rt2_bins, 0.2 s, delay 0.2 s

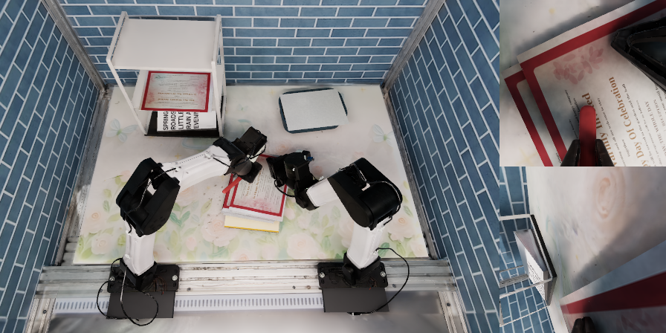R 379 -80 42, 75 45 -49, -42 -25 -87, 0. L 331 -3 65, 30 -21 -93, -58 -81 -1, 12. Camera -123 17 963, 46 -3 -89, -2 -100 2

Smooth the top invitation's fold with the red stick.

0 128 128 128 127 128 129 255 106 134 128 128 127 128 255
